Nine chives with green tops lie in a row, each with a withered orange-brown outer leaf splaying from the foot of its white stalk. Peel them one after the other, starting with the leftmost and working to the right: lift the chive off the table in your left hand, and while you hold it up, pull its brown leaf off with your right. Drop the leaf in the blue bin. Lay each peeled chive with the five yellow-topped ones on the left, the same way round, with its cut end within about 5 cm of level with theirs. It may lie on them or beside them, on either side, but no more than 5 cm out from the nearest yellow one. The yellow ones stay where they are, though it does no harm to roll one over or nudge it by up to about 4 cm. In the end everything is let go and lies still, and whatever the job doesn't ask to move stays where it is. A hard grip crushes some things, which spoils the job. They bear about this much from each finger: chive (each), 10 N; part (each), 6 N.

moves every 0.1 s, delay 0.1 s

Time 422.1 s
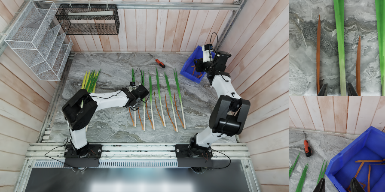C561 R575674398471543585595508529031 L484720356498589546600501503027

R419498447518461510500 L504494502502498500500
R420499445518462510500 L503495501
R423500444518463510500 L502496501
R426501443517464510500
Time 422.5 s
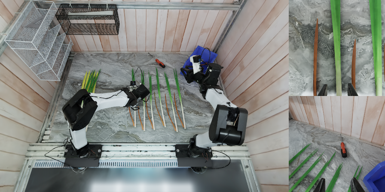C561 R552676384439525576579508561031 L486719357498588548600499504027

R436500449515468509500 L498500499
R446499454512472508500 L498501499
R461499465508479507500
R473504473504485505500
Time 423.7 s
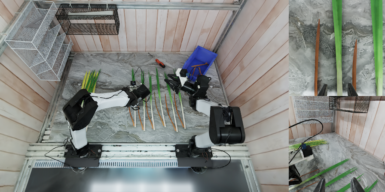C561 R531674368415505552552498585031 L485719357497588548600501505027

R499508498495499500500
R500505499
hold
hold
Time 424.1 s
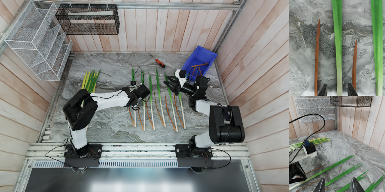C561 R530677367414507551552503586031 L485719357497588548600501505027

hold
R500498500
R500498500
R500497500
R500497500
R500497500
R500497500
R500497500
R500497500 L500505501501500500494
R500497500 L500510502501500500494
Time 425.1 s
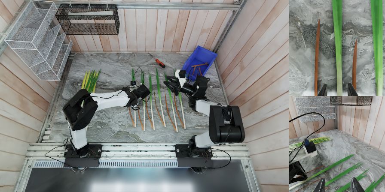C561 R530677367414507551552503586031 L486719357497588548600501505025

R500498500 L500517502
L498522500
L496521498
L494517497
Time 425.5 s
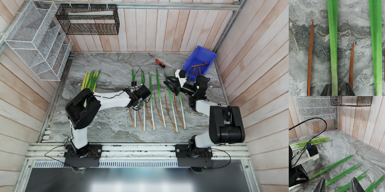C561 R530676367414507551552502586031 L487723358498587549600500505022

L495510498
L495507498
L494506497
L493507497
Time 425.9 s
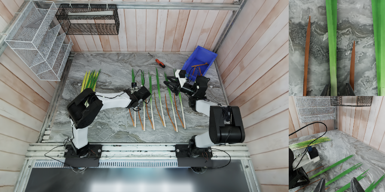C561 R530676367414507551552502586031 L487724358498587549600499505022

L493507496
L493507496498500503500
L493506497
L495504498
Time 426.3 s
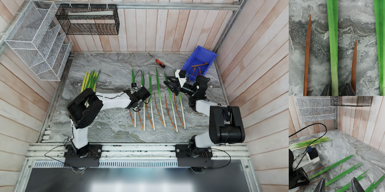C561 R530676367414507551552502586031 L487725358498587549600499505022

L495504497
L496504497
L496504497
L496504497
L496503497
L496503497
L497503497
L497503497
L498503498
L498503498
L498503498
L498503498
L498503498
L498503498
L498502498
L498502498
L498503498
L498502498
L498502498
L498502498499500500487
L498502498499500500487
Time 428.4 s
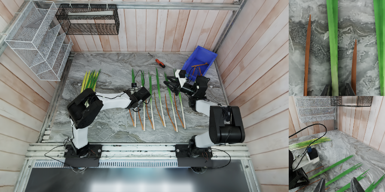C561 R530676367414507551552502586031 L487725358497587550600500505015

L499502498499500500493
L501502498
L501502498
L501502498
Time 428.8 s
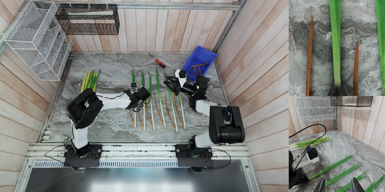C561 R530676367414507551552502586031 L486725358497587550600501505008

L501498498498501498500
L501493498498502497500
L501479498498503494500
L502465498497505491500
L503442498496507486500
L508420503498508481500
R496501500500499500500 L515399511500511472500
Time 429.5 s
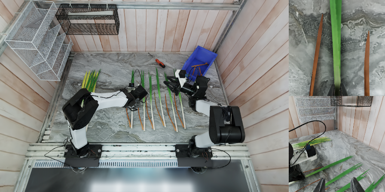C561 R530676367414507551552502586031 L481720354499592540600500502008

R492501499500498501500 L520387518502514465500
R481503497500494501500 L519387524502517459500
R473506497500492501500 L517393524501519457500
R459509495499487502500 L516400523501522455500
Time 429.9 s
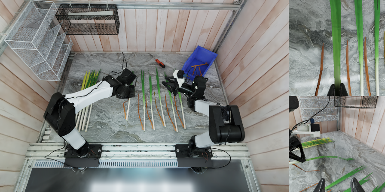C561 R525677366411506546546501589031 L480697360528591532596471497008

R449507495500484502500 L517401522501524453500
R441506494501482503500 L517401521503526452500
R437505493502481504500 L518402521504526452500
R445505494501483504500 L518413516505525456500
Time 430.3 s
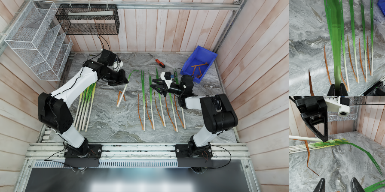C561 R505681363404505527527502596031 L478678370564575518577437491008

R453504495501486503500 L516421510506523461500
R469501497501490503500 L514430504508519468500
R479500498500493502500 L513435501510515474500
R490501499499496501500 L511444499512511481500
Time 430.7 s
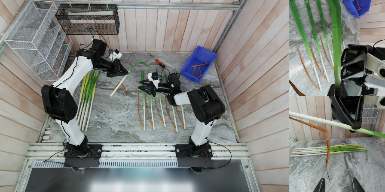C561 R492682362401502514514501599031 L479669374583556503556418489008

R496502500 L510451499513507485500
R498502500 L508456500514505488500
R499503501 L507459502514504490500
R499503501 L506460503515504491500
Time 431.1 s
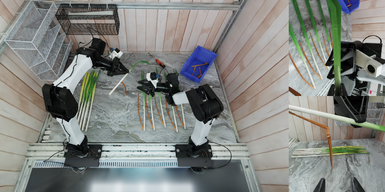C561 R492682362401502513513500599031 L480666373586552500551415489008

R499503501 L506460503515504491500
R499503500 L505462503514503492500
L503468502512502494500
L501477500509501496500
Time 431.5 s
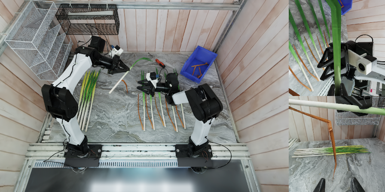C561 R491683362401502512512502599031 L482660373589546501546413481008

L500485500506501498500
L500494501503500499500
hold
L499504501
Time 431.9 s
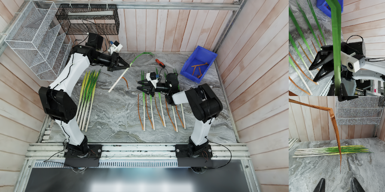C561 R491683362401502512512502599031 L482655373590543503543413475008

L499505500
L499505500
L500505499
L500505499
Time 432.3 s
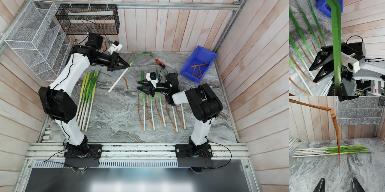C561 R491683362401502512512502599031 L482655374590543504543413475008

L500505499
L500504499
L500502500
hold
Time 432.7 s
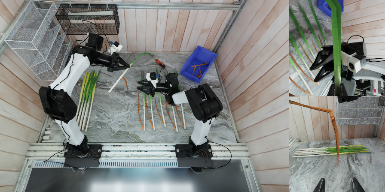C561 R491683362401502512512502599031 L482656373590544503543413476008

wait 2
R493500501
R487500502
R469501502
R456503504
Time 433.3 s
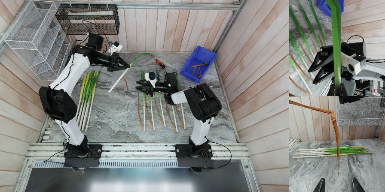C561 R487682361400501510510501600031 L482656373590544503543413477008

R451504506
R453506508498503499500
R468506510497505498500
R479506510497505498500
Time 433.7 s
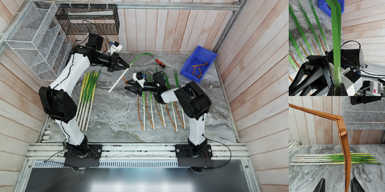C561 R470682362400500507507499600031 L482656373590544503543413477008

R492506508497505498500
R497505507498504498500
R500505505498503498500
R500504504498502499500
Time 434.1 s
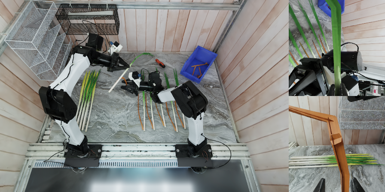C561 R469683363400501509509500600031 L482656374590544503544413477008

R500504503498502499500
R499503503
R500502503
R500502501
